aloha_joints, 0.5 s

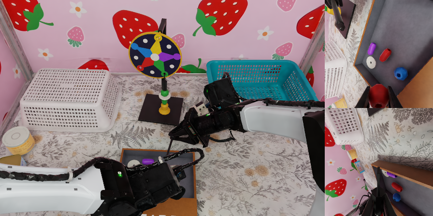R joints 24 103 63 -14 -42 59, 341 -32 114, 13 79 -60, -30 -54 -79, 14. L joints -69 87 50 -35 -38 8, 203 59 98, 66 -2 -75, -71 -35 -61, 26. Camera -119 0 714, 69 1 -73, 1 -100 0
[-1.197, 1.516, 0.877, -0.603, -0.655, 0.133, 0.27, 0.418, 1.800, 1.102, -0.245, -0.734, 1.034, 0.15]

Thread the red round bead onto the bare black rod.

[-1.318, 1.461, 0.643, 0.013, -0.998, 0.513, 0.20, 0.421, 1.805, 1.126, -0.209, -0.704, 1.061, 0.00]
